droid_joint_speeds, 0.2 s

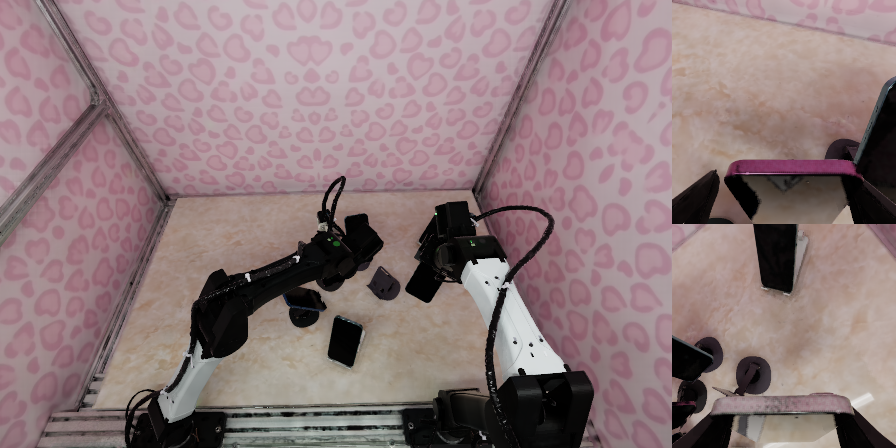R joints 3 74 69 -55 8 35, 322 -309 203, 50 -10 -86, -49 -85 -19, 72. L joints -53 131 118 -57 -46 -62, 403 -30 142, 71 26 -66, 32 -95 -3, 90. Camera -120 -64 882, 64 1 -77, -1 -100 -2

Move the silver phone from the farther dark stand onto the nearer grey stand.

[0.00, 0.00, 0.00, 0.00, 0.00, 0.00, 0.33, -0.09, -0.05, 0.14, -0.28, -0.07, -0.06, 0.00]
